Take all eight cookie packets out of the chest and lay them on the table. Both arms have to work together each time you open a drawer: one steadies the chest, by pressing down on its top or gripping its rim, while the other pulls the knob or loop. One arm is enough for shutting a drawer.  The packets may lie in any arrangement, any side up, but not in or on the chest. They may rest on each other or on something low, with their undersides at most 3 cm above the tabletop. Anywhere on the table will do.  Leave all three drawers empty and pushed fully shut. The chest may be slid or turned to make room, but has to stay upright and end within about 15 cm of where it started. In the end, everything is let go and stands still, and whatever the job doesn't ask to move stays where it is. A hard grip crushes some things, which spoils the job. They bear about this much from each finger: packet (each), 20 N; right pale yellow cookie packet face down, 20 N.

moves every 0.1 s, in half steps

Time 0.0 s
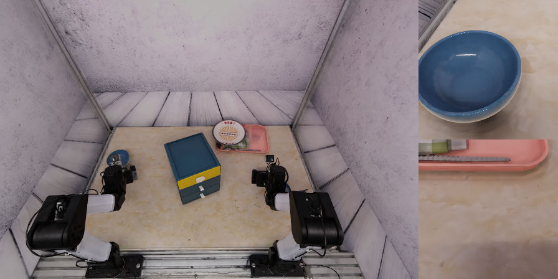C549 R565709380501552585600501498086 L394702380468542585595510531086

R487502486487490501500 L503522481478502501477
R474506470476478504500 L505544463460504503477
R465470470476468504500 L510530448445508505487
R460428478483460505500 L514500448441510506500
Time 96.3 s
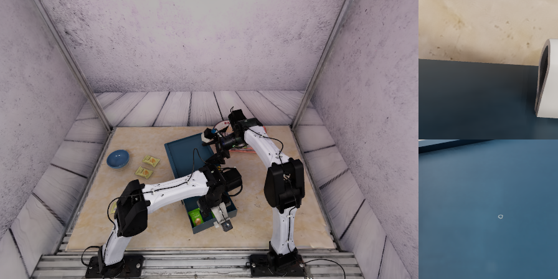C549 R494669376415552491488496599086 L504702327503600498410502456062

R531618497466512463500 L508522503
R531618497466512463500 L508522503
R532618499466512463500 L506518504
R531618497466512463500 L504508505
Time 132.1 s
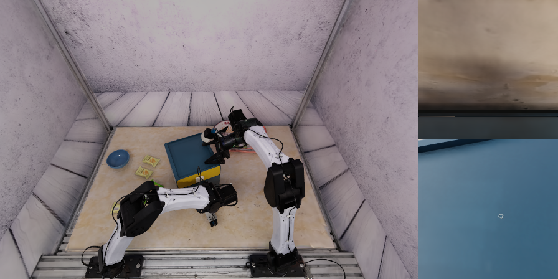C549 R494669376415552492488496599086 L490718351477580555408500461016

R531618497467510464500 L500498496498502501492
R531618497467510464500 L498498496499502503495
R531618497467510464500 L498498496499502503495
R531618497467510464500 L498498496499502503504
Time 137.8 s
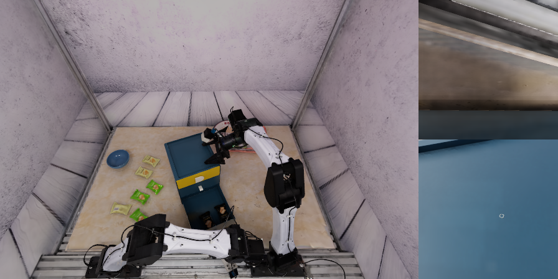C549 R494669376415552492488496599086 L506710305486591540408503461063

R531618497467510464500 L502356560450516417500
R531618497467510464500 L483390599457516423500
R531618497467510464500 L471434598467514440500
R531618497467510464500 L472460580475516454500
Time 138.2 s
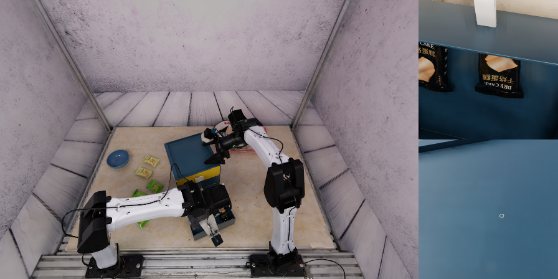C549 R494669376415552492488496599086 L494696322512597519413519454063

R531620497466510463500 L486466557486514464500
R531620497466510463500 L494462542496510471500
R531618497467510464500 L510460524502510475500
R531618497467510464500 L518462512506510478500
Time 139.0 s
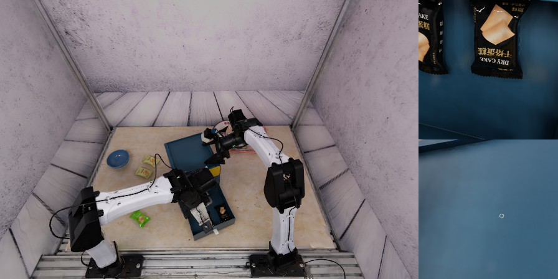C549 R494669376415552492488496599086 L490695327520597512414523455063

R531618497467510464500 L518468507508504483500
R531618497467510464500 L514480507506502489500
R531618497467510464500 L508492503
R531620497466510463500 L503502503
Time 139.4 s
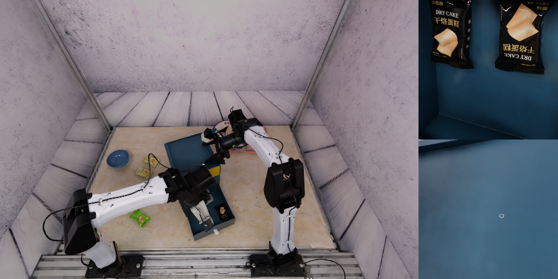C549 R494669376415552492488496599086 L492691328526595515415530457063

R531620497466510463500 L500504500
R531618497467510464500 L498504501
R531618497467510464500 L498504501
R531620497466510463500 L498504501
R531620497466510463500
R531618497467510464500
R531618497467510464500
R531618497467510464500
R531620497466510463500
R531620497466510463500
R531618497467510464500
R531618497467510464500
R531618497467510464500
R531618497467510464500
R531620497466510463500
R531618497466510463500 L505520496498498505500
R531618497467510464500 L511536491495498509500
R531618497467510464500 L518564481491498515500
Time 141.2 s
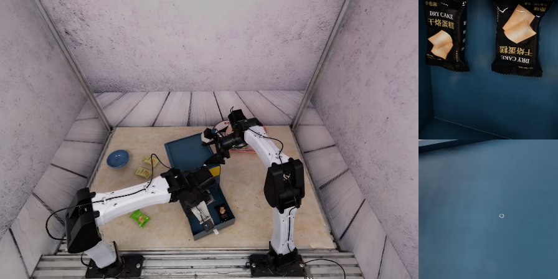C549 R494669376415552492488496599086 L493694328523596513414527457063

R531618497466510463500 L524580474488498518500
R531618497467510464500 L526586471487498519500
R531618497467510464500 L524584474488498518500
R531618497467510464500 L519574483490498517500
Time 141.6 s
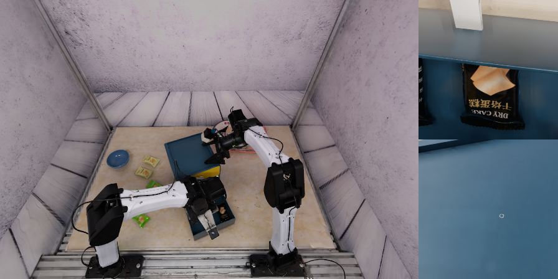C549 R494669376415552492488496599086 L494709324511599506411512456063

R531620497466510463500 L517564488491498515500
R531618497467510464500 L516550493494498511500
R531620497467510464500 L517538495495498509500
R531618497467510464500 L518528496498500505500
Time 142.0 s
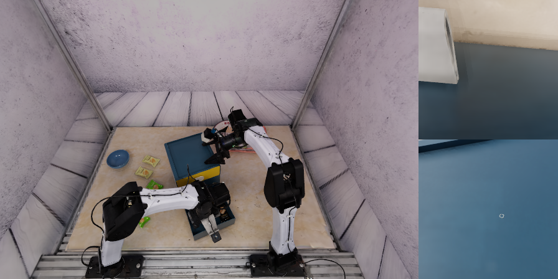C549 R494669376415552492488496599086 L495719323503600502411503455063

R531618497466510463500 L516522497498500505500
R531620497466510463500 L514518498
R531618497467510464500 L514518498498500505500
R531618497467510464500 L514510496
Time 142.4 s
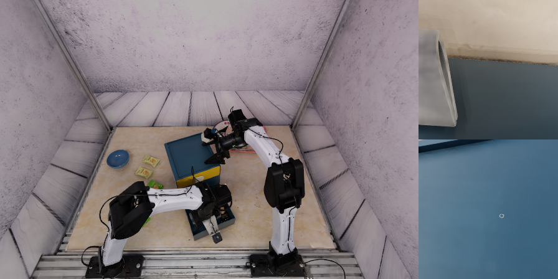C549 R494669376415552492488496599086 L495723324500600501411500455063

R531618497467510464500 L512504497
R531618497466510463500 L508502494
R531618497466510463500 L506502493
R531618497467510464500 L506502493
R531618497467510464500 L506502493
R531618497467510464500 L504502494
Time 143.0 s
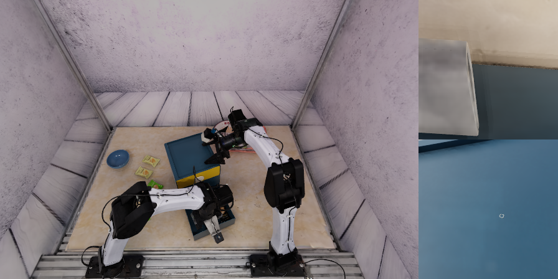C549 R494669376415552492488496599086 L497723323500600501410500456063

R531620497466510463500 L502502495
R531618497467510464500 L499502498
R531618497467510464500 L497500499
R531620497466510463500 L497502499
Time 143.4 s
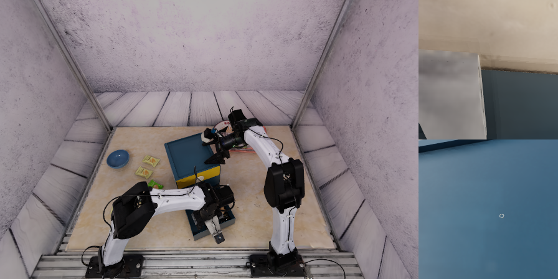C549 R494669376415552492488496599086 L497723323500600501411500455063

R531618497466510463500
R531618497467510464500
R531618497467510464500
R531618497467510464500
R531620497466510463500
R531618497466510463500
R531618497467510464500
R531618497467510464500
R531618497467510464500
R531618497467510464500
R531620497466510463500
R531620497466510463500
R531618497467510464500
R531618497467510464500
R531618497467510464500 L498500501500500500495
R531618497466510463500 L499498503500500500495
R531620497466510463500 L499498503500500500495
R531618497467510464500 L499498503500500500495
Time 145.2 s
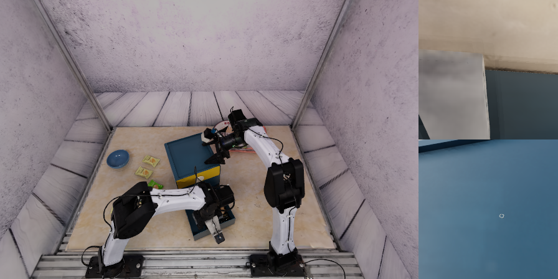C549 R494669376415552492488496599086 L497723323500600501411500455057

R531618497467510464500 L496498502500500500495
R531618497467510464500 L496498502500500500495
R531618497467510464500 L496498502500500500495
R531620497466510463500 L496498502500500500495
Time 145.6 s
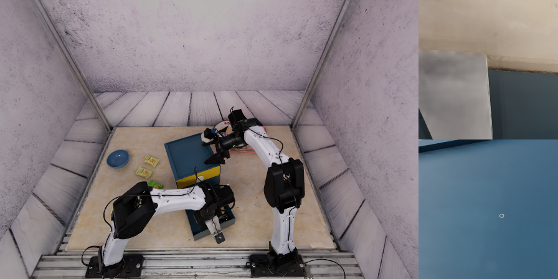C549 R494669376415552492488496599086 L497723323500600501411500455050

R531620497466510463500 L497498499500500500495
R531618497467510464500 L497498499500500500495
R531618497467510464500 L497498499500500500495
R531620497466510463500 L498498501500500500495
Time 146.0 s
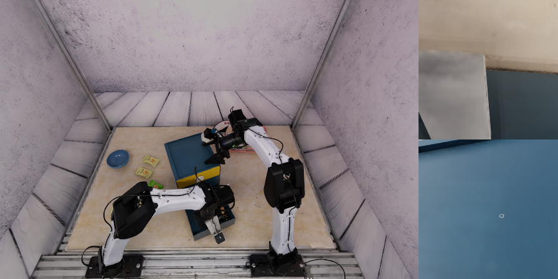C549 R494669376415552492488496599086 L497723323500600501411500455044

R531618497466510463500 L497498499500500500495
R531618497467510464500 L499498498500500500495
R531618497467510464500
R531620497466510463500
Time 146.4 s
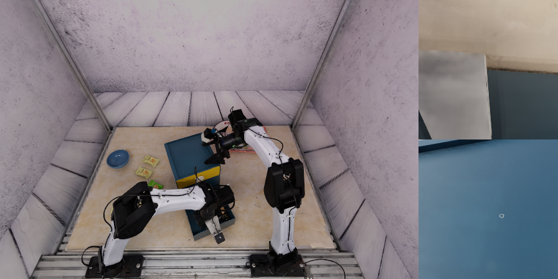C549 R494669376415552492488496599086 L497723323500600501411500455039

R531618497467510464500
R531618497467510464500
R531620497466510463500 L494482511503496497500
R531620497466510463500 L491466524505492491500
R531618497467510464500 L492418526510492478500
R531618497467510464500 L498370531517492464500
R531618497467510464500 L481342526522492455500
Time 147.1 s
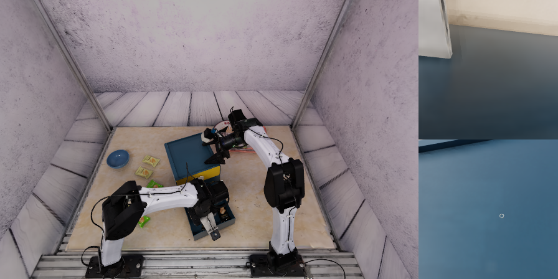C549 R494669376415552492488496599086 L493715325505600503412505452039

R531620497466510463500 L460342518526494454500
R531618497466510463500 L404396505518492470500
R531618497467510464500 L373446499511492486500
R531618497467510464500 L356478506508492494500
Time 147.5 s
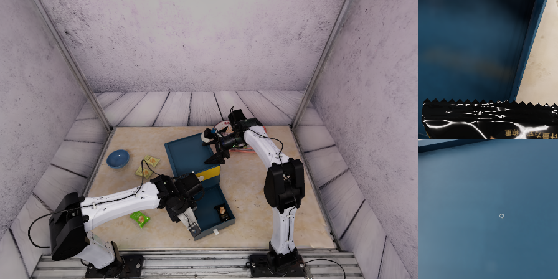C549 R494669376415552492488496599086 L474700324515598510417518447039

R531618497467510464500 L358484515509492496500
R531620497466510463500 L379490558516488493500
R531618497467510464500 L397500594522484490500
R531618497467510464500 L407532611520480496500
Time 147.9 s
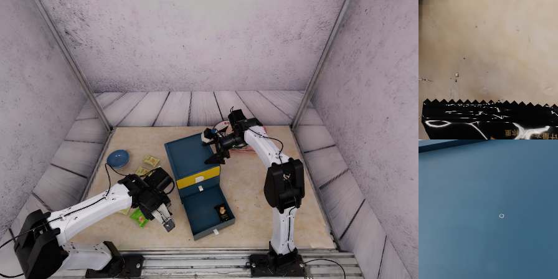C549 R494669376415552492488496599086 L449703330510599512424516436039

R531618497467510464500 L413558615521480497500
R531618497466510463500 L438576587506488504500
R531620497466510463500 L458588562492494508500
R531618497467510464500 L486570543488500507500
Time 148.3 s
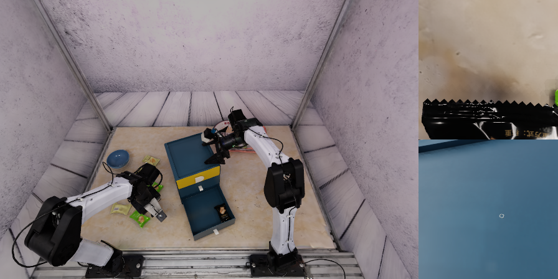C549 R494669376415552492488496599086 L436715337503600508432508428039

R531618497467510464500 L500552530488502507500
R531620497466510463500 L509528531496502502500
R531618497466510463500 L512512538502502499500
R531618497467510464500 L514498542509502496500
